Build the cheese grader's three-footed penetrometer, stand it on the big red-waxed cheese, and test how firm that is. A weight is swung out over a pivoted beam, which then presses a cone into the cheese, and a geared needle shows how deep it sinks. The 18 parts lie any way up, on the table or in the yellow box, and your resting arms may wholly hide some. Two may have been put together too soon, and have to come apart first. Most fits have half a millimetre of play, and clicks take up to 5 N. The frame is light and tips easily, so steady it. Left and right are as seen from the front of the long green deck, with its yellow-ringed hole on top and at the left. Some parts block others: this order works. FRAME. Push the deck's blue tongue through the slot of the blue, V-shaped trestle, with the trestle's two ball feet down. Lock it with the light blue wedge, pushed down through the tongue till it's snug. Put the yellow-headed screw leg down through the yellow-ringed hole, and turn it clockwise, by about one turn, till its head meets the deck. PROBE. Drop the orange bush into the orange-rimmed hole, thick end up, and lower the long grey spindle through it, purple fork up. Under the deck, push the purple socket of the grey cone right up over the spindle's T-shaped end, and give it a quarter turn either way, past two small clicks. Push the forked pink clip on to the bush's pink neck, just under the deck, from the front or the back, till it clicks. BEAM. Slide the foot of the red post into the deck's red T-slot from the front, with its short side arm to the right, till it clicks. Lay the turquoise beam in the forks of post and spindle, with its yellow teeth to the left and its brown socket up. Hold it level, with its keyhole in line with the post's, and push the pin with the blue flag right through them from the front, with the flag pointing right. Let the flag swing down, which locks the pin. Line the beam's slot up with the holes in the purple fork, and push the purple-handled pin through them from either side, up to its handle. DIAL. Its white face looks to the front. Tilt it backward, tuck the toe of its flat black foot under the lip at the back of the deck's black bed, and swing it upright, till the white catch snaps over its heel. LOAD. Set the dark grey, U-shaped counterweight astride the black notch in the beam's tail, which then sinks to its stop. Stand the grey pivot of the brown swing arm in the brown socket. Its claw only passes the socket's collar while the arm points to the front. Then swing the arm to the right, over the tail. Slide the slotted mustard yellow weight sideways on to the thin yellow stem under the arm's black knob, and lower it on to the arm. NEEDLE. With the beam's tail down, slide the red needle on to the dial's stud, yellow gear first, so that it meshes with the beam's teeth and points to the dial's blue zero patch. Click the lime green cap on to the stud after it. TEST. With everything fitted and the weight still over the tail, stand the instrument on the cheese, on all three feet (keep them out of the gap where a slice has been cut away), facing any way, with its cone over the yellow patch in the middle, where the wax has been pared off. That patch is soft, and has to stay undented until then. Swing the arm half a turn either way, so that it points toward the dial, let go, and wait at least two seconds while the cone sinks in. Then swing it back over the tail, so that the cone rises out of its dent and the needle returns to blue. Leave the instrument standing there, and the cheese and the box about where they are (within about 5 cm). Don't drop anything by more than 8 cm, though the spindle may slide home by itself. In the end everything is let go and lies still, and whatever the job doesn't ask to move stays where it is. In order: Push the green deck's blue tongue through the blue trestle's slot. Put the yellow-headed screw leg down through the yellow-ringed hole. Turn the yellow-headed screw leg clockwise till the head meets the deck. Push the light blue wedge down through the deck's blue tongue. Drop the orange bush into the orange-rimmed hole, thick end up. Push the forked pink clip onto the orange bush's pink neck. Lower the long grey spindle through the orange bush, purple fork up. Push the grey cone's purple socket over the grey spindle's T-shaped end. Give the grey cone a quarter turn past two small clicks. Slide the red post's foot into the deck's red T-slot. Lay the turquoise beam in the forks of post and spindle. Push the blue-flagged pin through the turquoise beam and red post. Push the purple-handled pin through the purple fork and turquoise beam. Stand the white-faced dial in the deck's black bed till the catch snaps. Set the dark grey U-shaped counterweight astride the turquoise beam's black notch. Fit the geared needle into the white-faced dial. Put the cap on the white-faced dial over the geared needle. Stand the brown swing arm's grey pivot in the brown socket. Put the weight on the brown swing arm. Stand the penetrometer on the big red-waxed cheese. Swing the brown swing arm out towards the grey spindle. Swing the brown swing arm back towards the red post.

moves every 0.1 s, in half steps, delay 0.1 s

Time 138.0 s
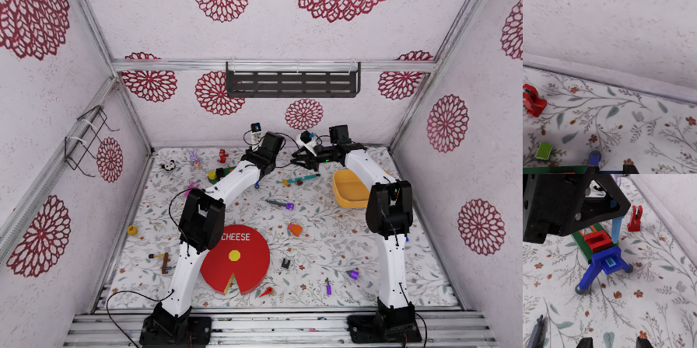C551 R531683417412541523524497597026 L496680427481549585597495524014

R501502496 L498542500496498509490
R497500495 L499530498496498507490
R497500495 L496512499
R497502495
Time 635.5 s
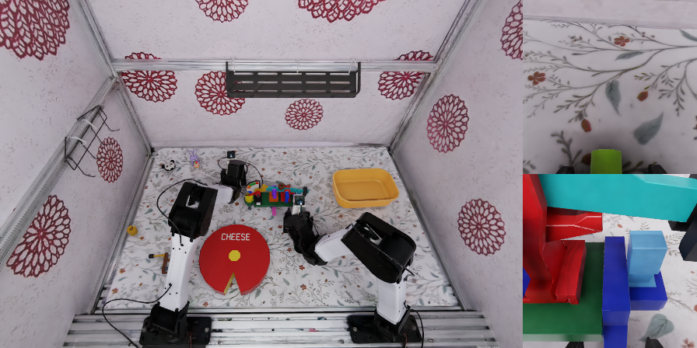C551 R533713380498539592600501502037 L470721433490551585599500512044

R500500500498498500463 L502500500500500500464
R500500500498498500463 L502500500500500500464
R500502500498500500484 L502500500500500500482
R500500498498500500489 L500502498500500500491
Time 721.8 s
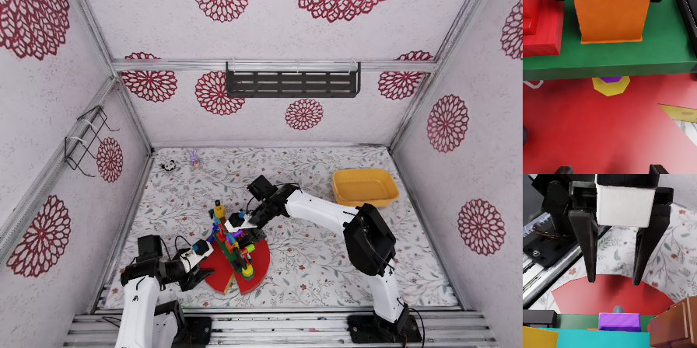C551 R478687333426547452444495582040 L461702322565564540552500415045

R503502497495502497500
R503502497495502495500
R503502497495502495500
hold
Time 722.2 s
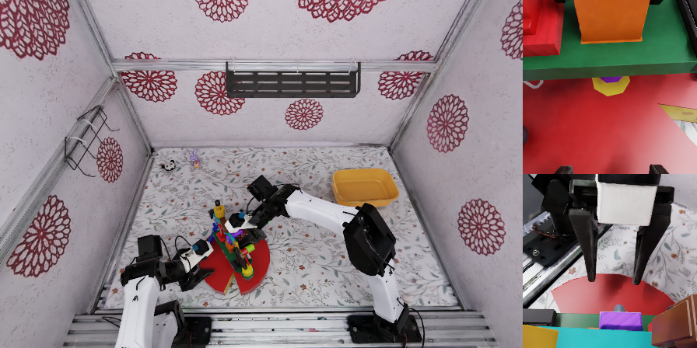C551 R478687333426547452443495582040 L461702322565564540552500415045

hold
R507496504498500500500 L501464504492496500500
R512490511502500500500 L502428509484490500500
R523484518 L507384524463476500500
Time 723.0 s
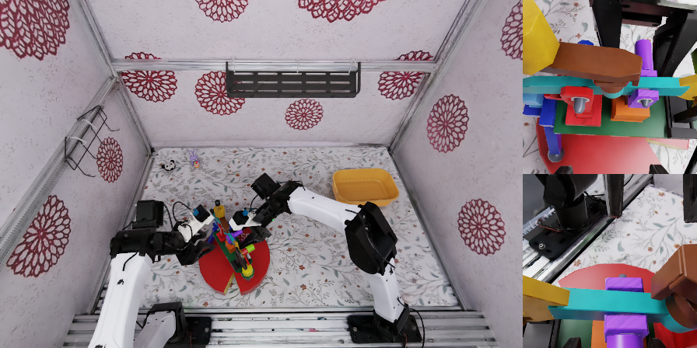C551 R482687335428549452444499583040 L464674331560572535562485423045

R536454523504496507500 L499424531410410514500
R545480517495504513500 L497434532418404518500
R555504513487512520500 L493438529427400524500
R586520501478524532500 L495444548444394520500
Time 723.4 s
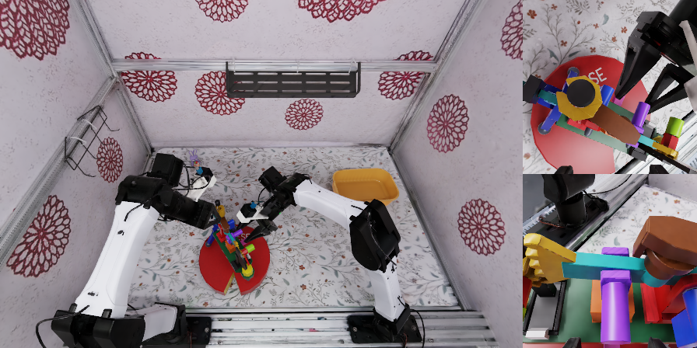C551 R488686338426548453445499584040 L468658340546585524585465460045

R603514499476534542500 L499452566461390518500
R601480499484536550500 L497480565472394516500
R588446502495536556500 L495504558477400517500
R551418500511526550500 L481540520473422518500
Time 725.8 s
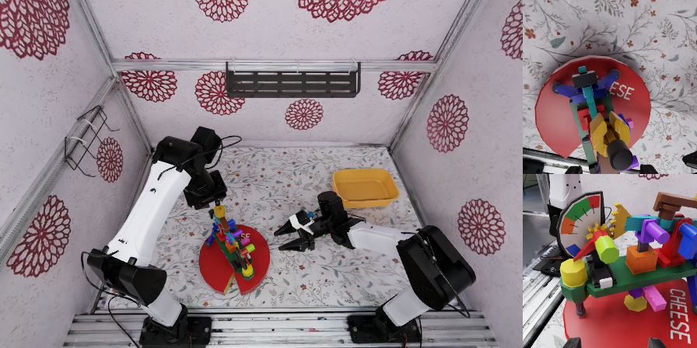C551 R513683333405516473472499596040 L468657350512598518590481539034

L506528512
L508524518
L509518523
L511516523507500497500
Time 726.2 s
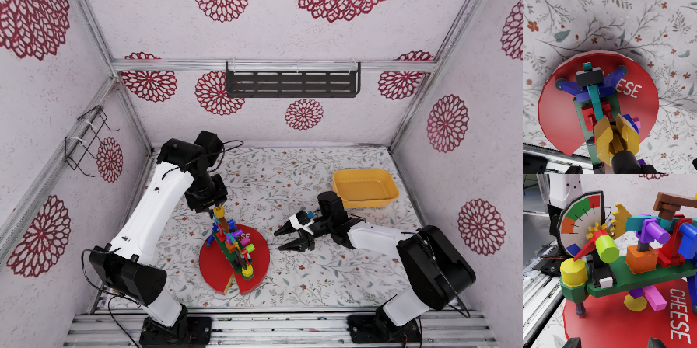C551 R514683333405516473472499596040 L468661349511598514590485540034

L511514523507500497500
L510512521507500496500
L508506520509500496500
L508500518509500496500
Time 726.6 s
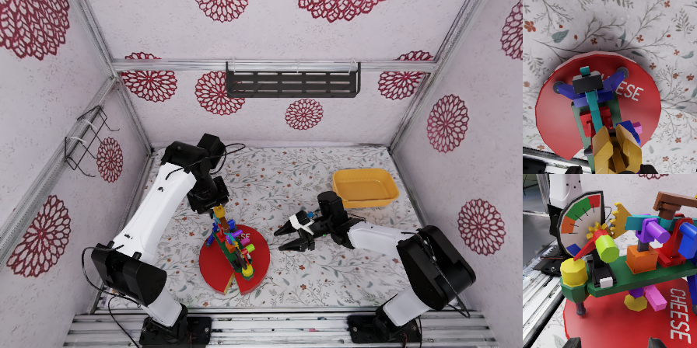C551 R513683333405516473472499596040 L468664350510599513590485540034

L508494518509500496500
L507494516507500496500
L507494516507500497500
L507496516507500497500
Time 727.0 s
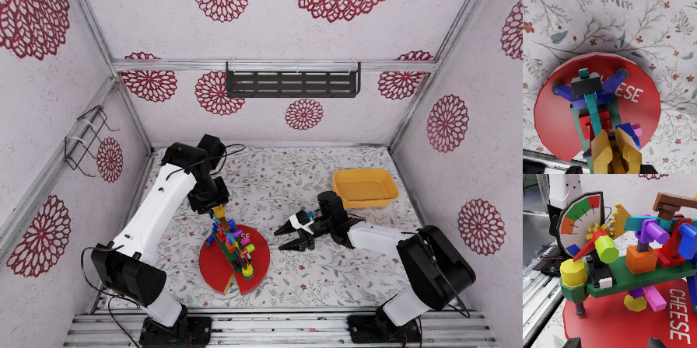C551 R513683333405516473472499596040 L468664350511598514590485540034

L505496513507500497500
L506496512
L503496507
L501498502
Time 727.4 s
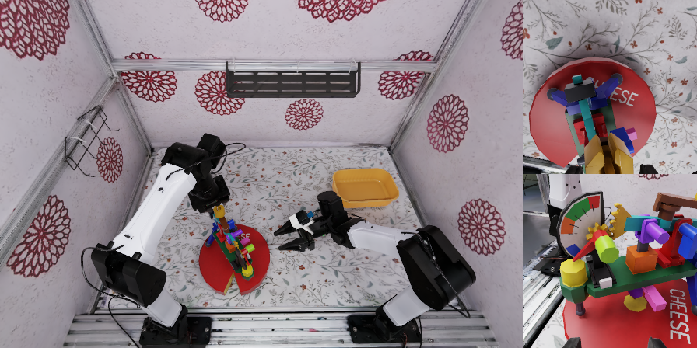C551 R513683333405516473472499596040 L469664351511598516590483540034

hold
L500498500500500500485
L500498500500500500485
L509498504503522503492
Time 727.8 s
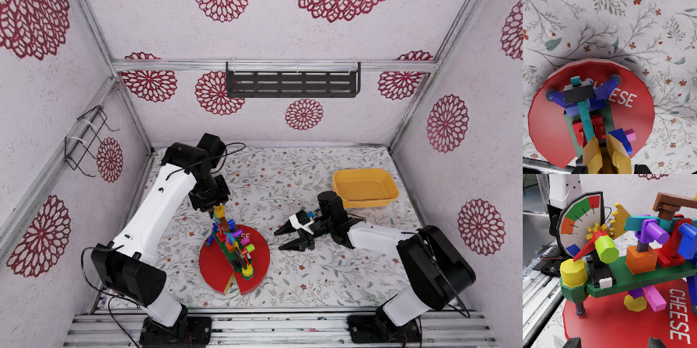C551 R513683333405516473472499596040 L469664352512598517590482540024

L519498506506544508500
L529498509507564512500
L532502512509574514500
L533508510507578516500
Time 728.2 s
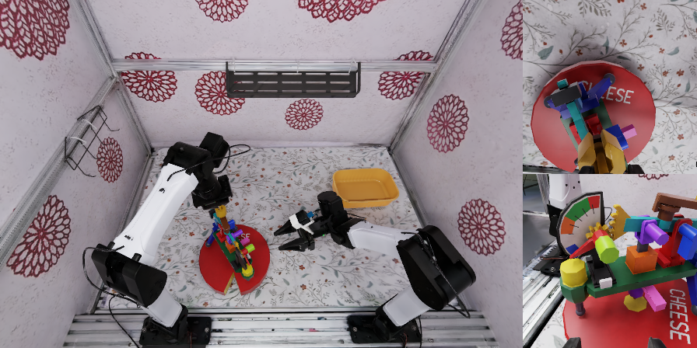C551 R513683333405516473472499596040 L472662352513597519596483522020

L532512505506578518500
L533510501506580518500
L531510499506580518500
L530508495506580518500
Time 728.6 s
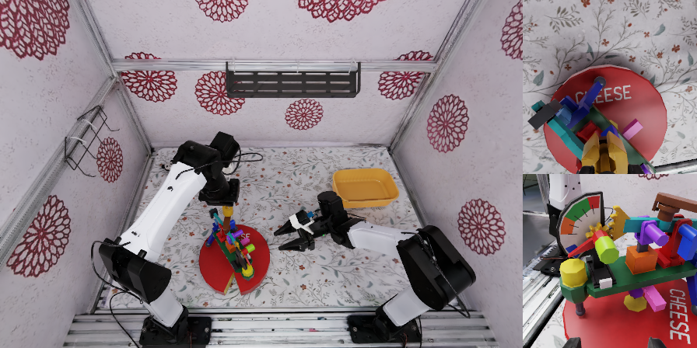C551 R513683333405516473472499596040 L477662352513597519598490484020

L529508490506580518500
L528508486506582518500
L526508484506582518500
L526508477506584520500
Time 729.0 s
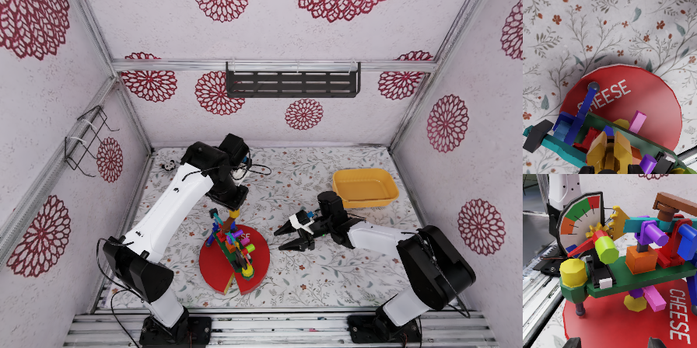C551 R513683333405516473472499596040 L482662351513597519586499449020

L528508469508586520500
L527508463508588518500
L524508458506588518500
L517510455506588518500
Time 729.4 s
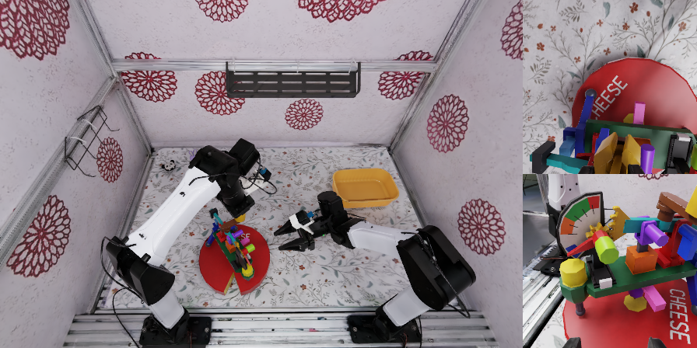C551 R513683333405516473472499596040 L487662347512597519558509419020

L513510452508588518500
L509514451508588518500
L507514450509586516500
L502514455509586516500
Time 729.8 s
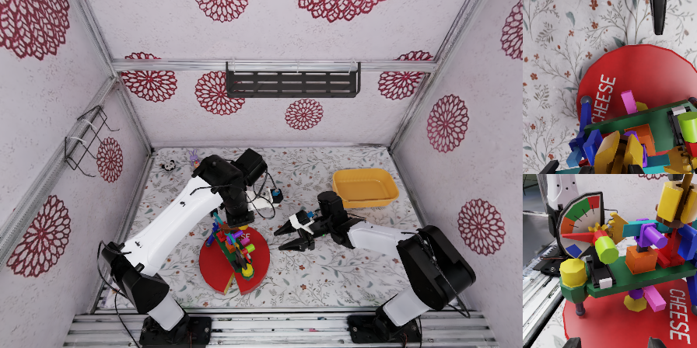C551 R513683333405516473472499596040 L489663340512597519519517403020

L497514460507586516500
L492510463507586516500
L490510465507586516500
L488508464508586518500
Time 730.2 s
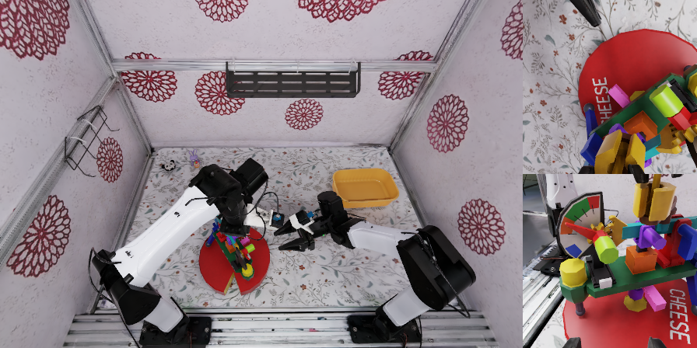C551 R513683333405516473472499596040 L489663334512597519479521405020

L483508465508586518500
L481508467508586518500
L477510468506588518500
L474510469506588520500
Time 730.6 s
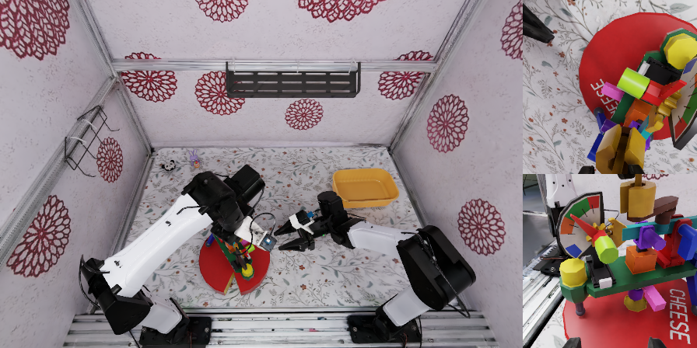C551 R513683333405516473472499596040 L487663330513597520442524422020

L472510471506590520500
L479512477502566517500
L484514482497542512500
L491514488494522509500
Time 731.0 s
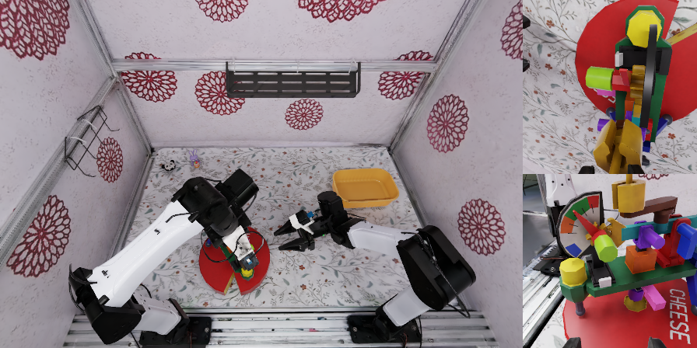C551 R513683333405516473472499596040 L484662327514597521417523449020

L490516489492512506500
L493516488490508506500
L493516488490506506500
L494512488491504504500
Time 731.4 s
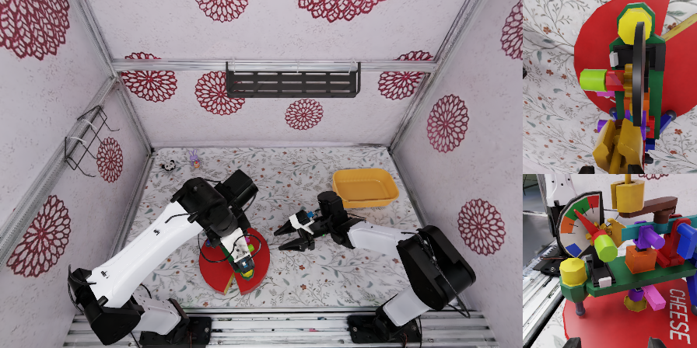C551 R513683333405516473472499596040 L484663327513597521413521456020

L496510491493500503500
L497508493
L499506498
hold
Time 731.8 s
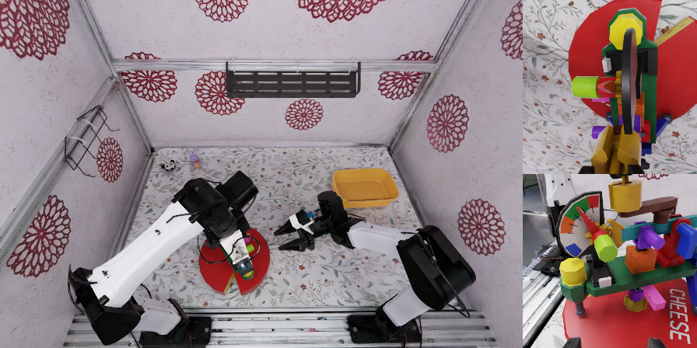C551 R513683333405516473472499596040 L483664326512598518412519456020

hold
L505500505499488498530
L510500509497476495530
L510500509497476495517
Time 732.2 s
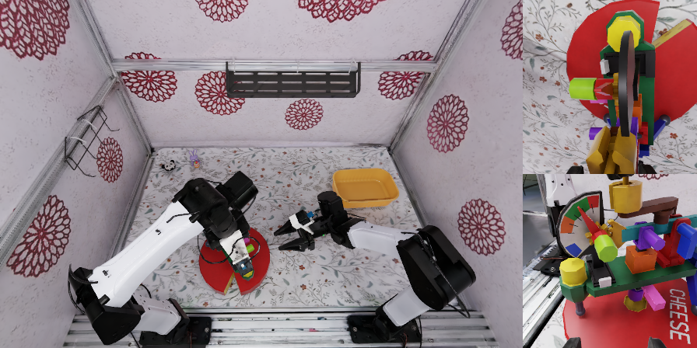C551 R513683333405516473472499596040 L483664326512598517413518454041

L508496508499482496500
L507492506501490494500
L507490506503494495500
L507490506503496495500
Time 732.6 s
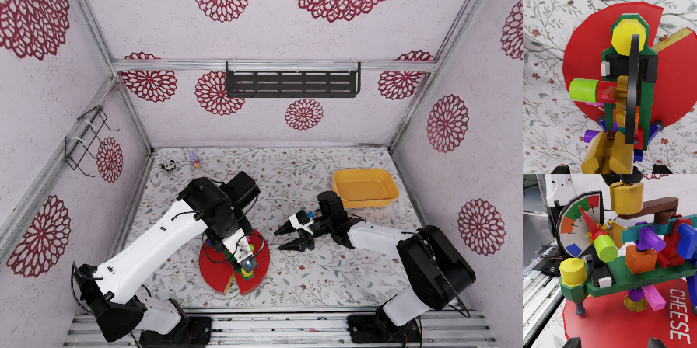C551 R513683333405516473472499596040 L483665326510598516416517448049

L507488506505496495500
L507490506505498495500
L507490506
L503492503
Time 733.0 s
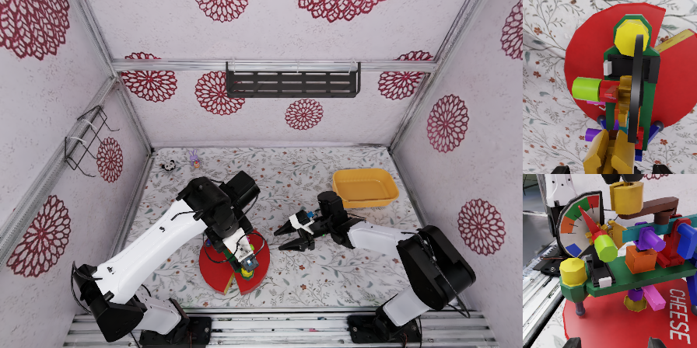C551 R513683333405516473472499596040 L484665326511598516418518446049

L503494503
L501496502
hold
hold
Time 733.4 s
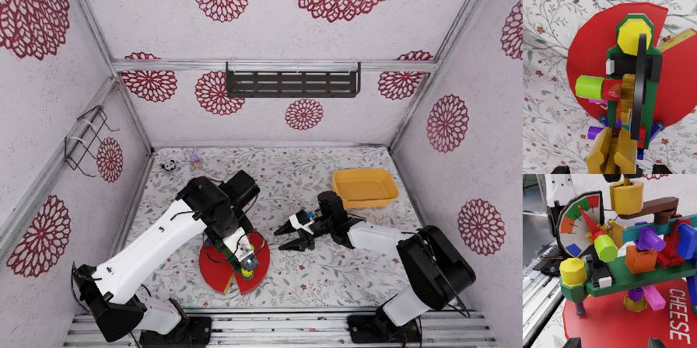C551 R513683333405516473472499596040 L484664326512598517418519446049

hold
hold
hold
hold
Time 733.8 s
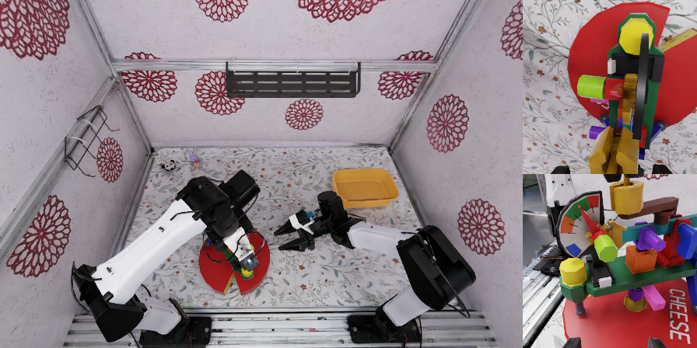C551 R513683333405516473472499596040 L484664326512598517418519446049

hold
hold
hold
hold
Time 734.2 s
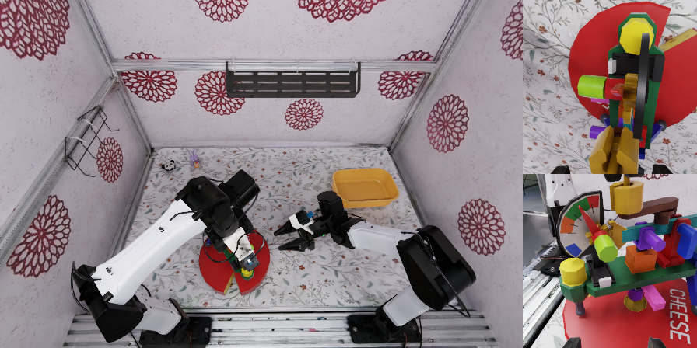C551 R513683333405516473472499596040 L484664326512598517418520446049

hold
hold
hold
hold
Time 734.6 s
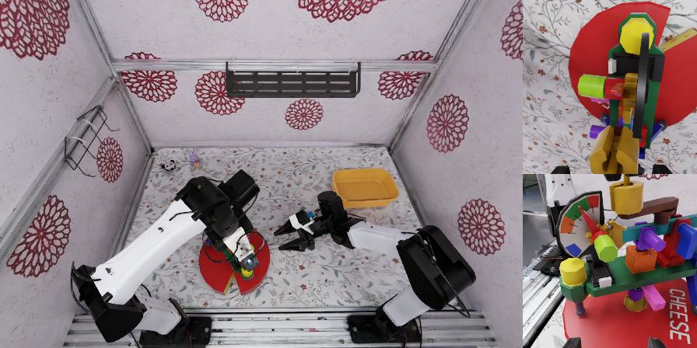C551 R513683333405516473472499596040 L484664326512598517418520446049

hold
hold
hold
hold
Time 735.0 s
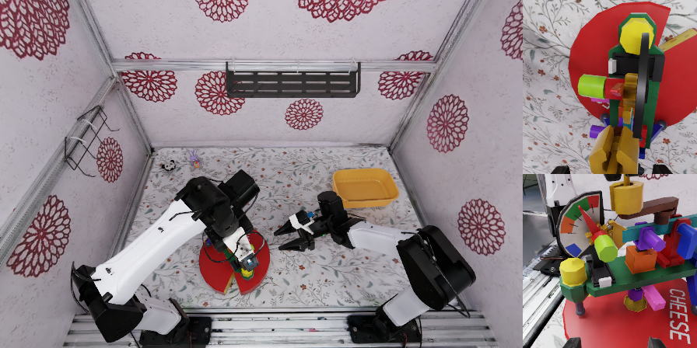C551 R513683333405516473472499596040 L484664326512598517418520446049

hold
hold
hold
hold
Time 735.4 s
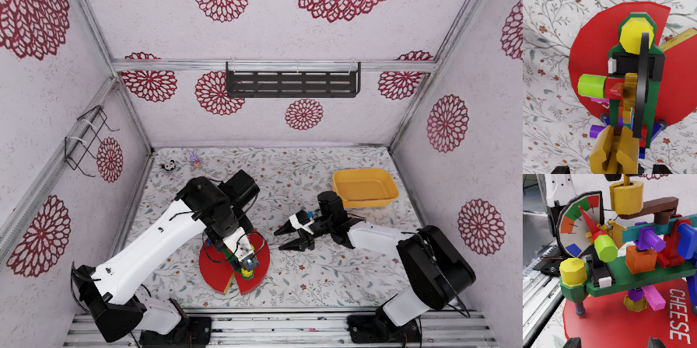C551 R513683333405516473472499596040 L484664326512598517418520446049

hold
hold
hold
L501500502498490500470
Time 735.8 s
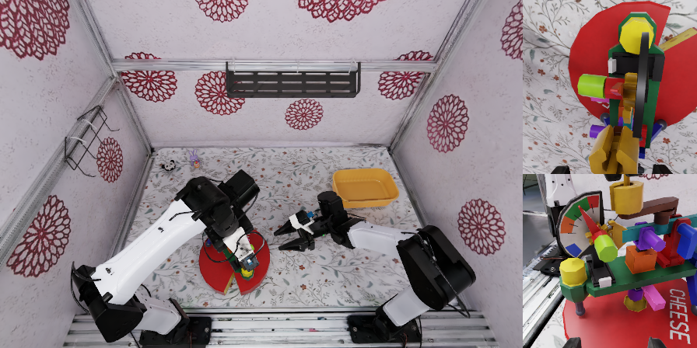C551 R513683333405516473472499596040 L484664327512598517418520446049

L505498505497480497470
L511500513494458492483
L518504519490438489500
L521510523484424488500
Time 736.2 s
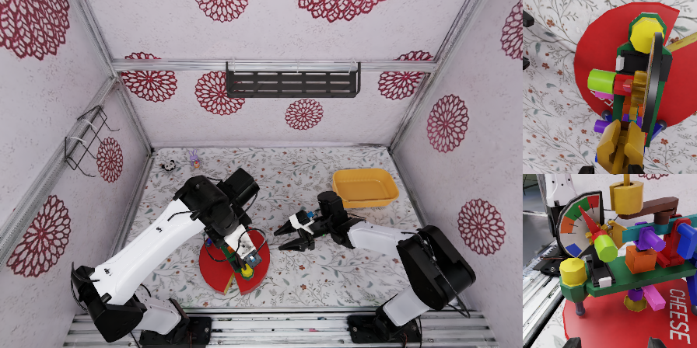C551 R513683333405516473472499596040 L485662327514597519424522439020

L522512528484416488500
L521512532485412486500
L517510533485410484500
L514508536485410484500
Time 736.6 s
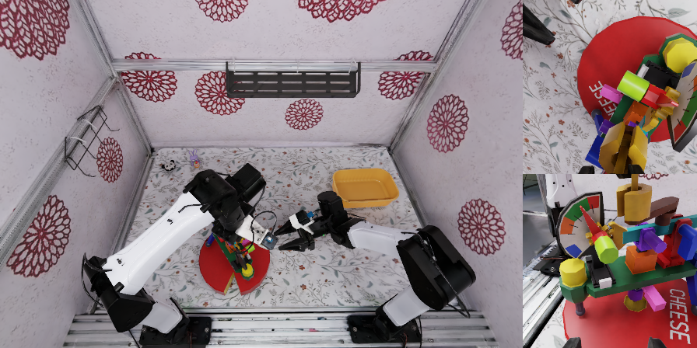C551 R513683333405516473472499596040 L488663331512598518452522415020

L511508540485410484500
L509508541486410482500
L505508540485410484500
L501506541486410482500
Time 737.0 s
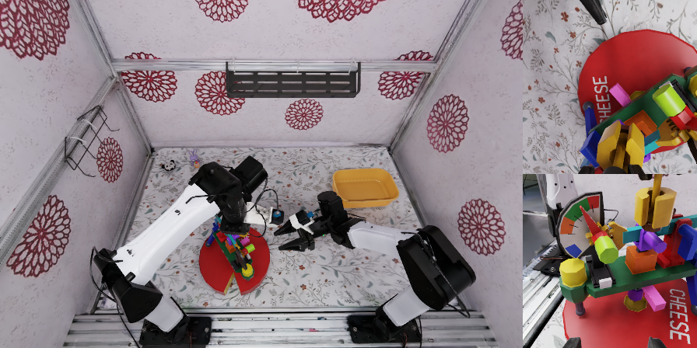C551 R513683333405516473472499596040 L489663336512598518493519402020

L498504545486410482500
L490504545484410482500
L486506544484410482500
L480508541483410484500
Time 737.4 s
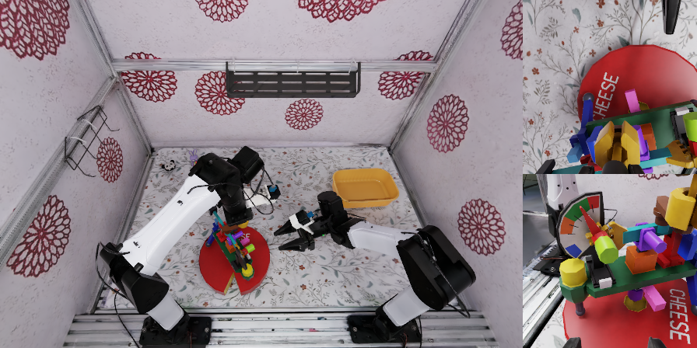C551 R513683333405516473472499596040 L487662343512597519535514407020

L479510536483410484500
L475512535483410484500
L473514535483410484500
L472514533483412484500
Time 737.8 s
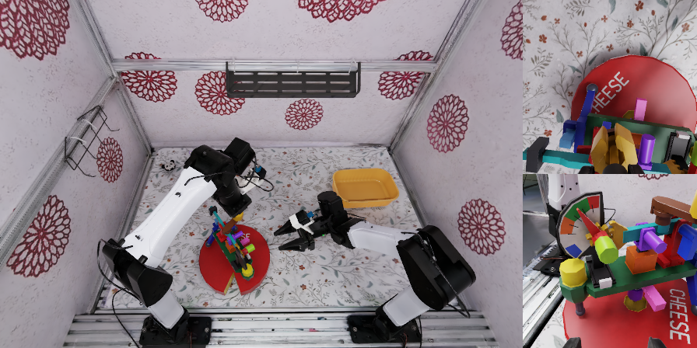C551 R513683333405516473472499596040 L483661348512597519571505430020

L470516530483412484500
L470516524483414484500
L469516518485416484500
L471516512485416484500
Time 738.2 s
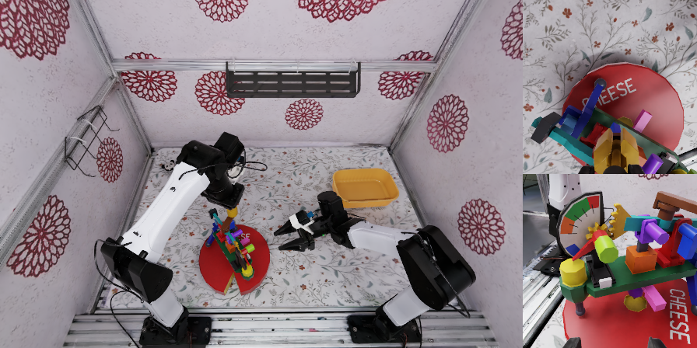C551 R513683333405516473472499596040 L478662352512597519593496464020

L470518505485416484500
L469516501485416484500
L466512496485416484500
L465506492488416483500
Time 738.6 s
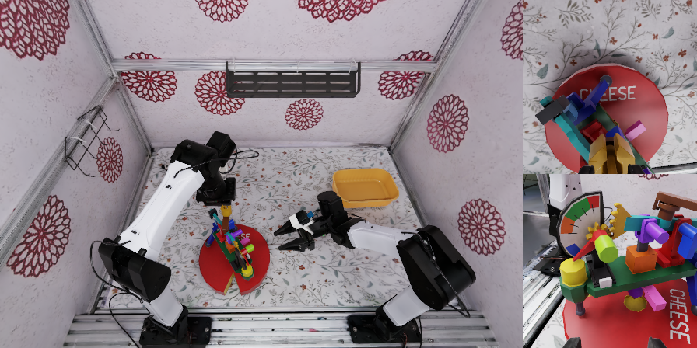C551 R513683333405516473472499596040 L474663353512598517599487503020

L466506488488414483500
L467508482487414485500
L470508481487414485500
L478510487488436489500
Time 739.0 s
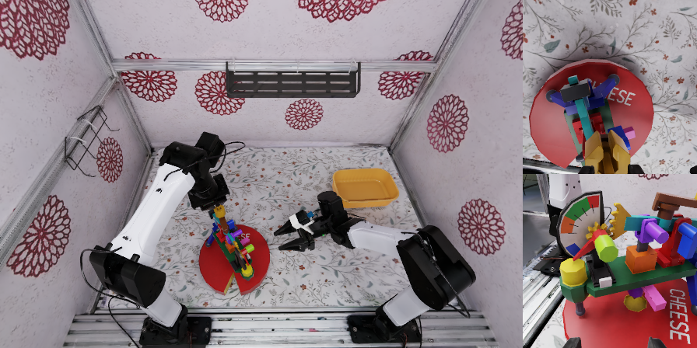C551 R513683333405516473472499596040 L469662351512598518589481541020

L488510491492458492500
L495512495493478496500
L495512495494486499500
L495512495496492501500
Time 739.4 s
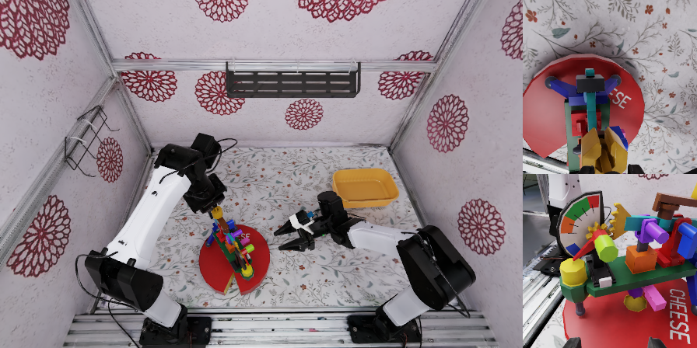C551 R513683333405516473472499596040 L467662350513597518578479558020

L495512495496494501500
L495510497496496501500
L494506499
L496502499
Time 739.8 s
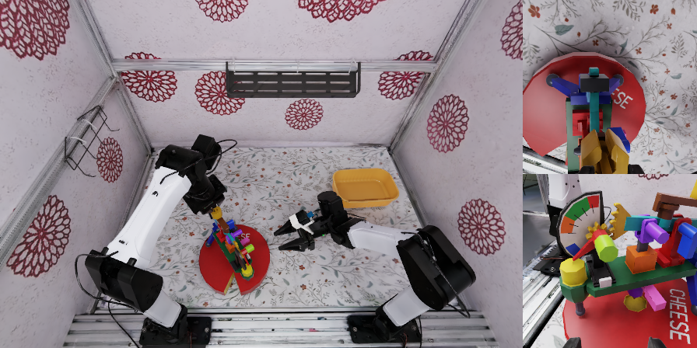C551 R513683333405516473472499596040 L467663350512598517577480561020

hold
hold
L504502501501512502530
L507502504503524505530
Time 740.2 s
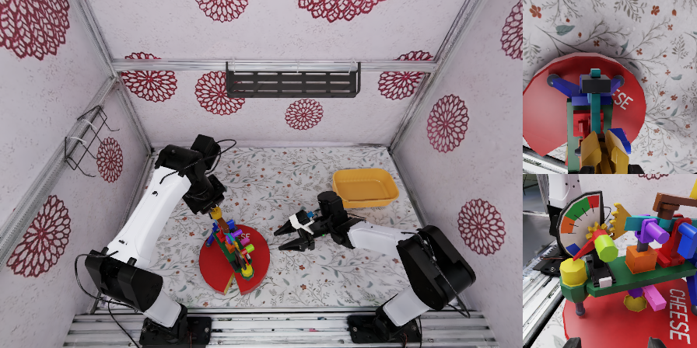C551 R513683333405516473472499596040 L467663350512598517576480561026

L507502504501522504517
L507502504501518504500
L505500505501512502500
L505500505500508502500
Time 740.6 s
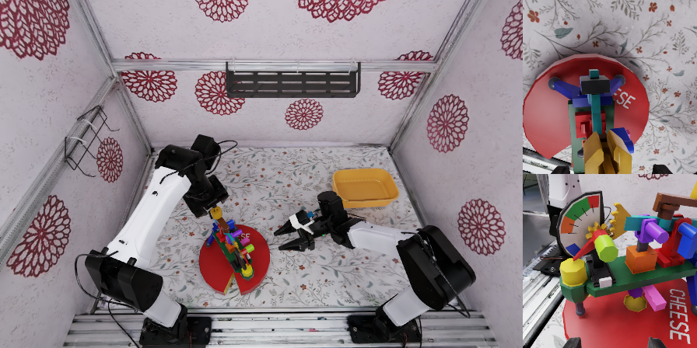C551 R513683333405516473472499596040 L467664350512598517580480556049

L505502505500506502500
L507500504500506502500
L505500505
L503500505
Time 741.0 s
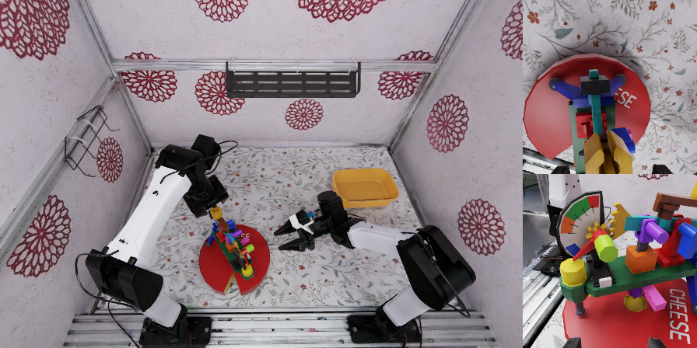C551 R513683333405516473472499596040 L467664350512598517581481555049

L503500503
hold
hold
hold
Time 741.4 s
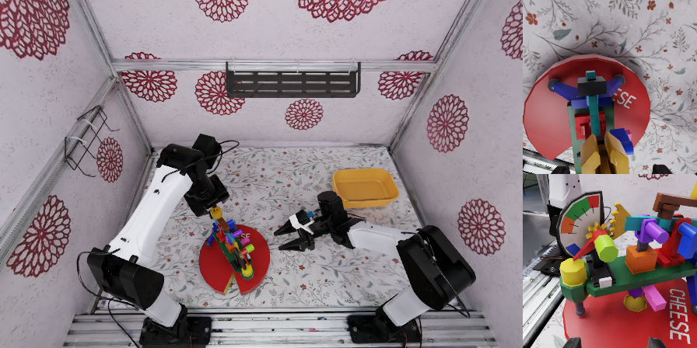C551 R513683333405516473472499596040 L467664350512598516582481554049

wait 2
L495478497
L492456492
L489438487507498496500
L486436480513498495500
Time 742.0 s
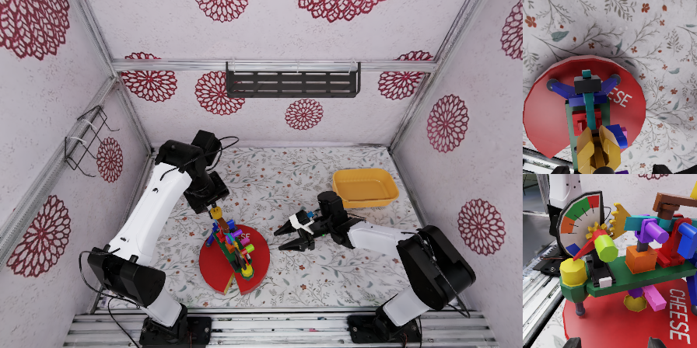C551 R513683333405516473472499596040 L467659351513597519582479553049

L484438474516498493500
L484430472523498491500
L485442476518498492500
L486464480512498494500
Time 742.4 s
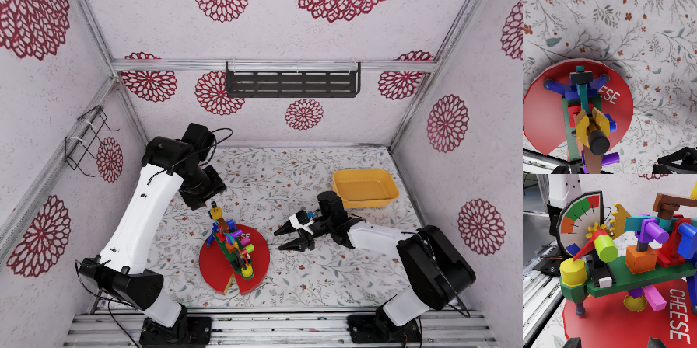C551 R513683333405516473472499596040 L467650350516595527581472551049

L491486488
L492500492
L493500494
L493500494
L496500493
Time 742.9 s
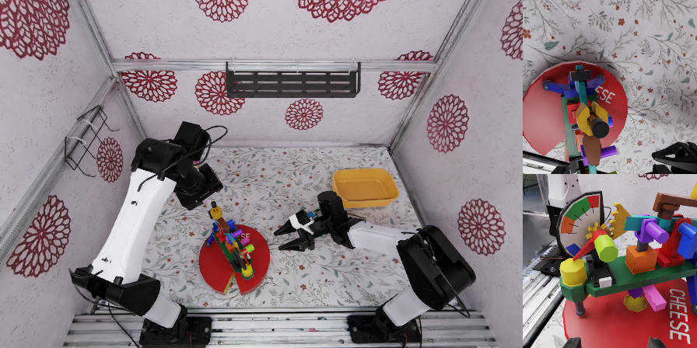C551 R513683333405516473472499596040 L466647349517594531581469550049

L497500493
L497500493
L499500494
hold
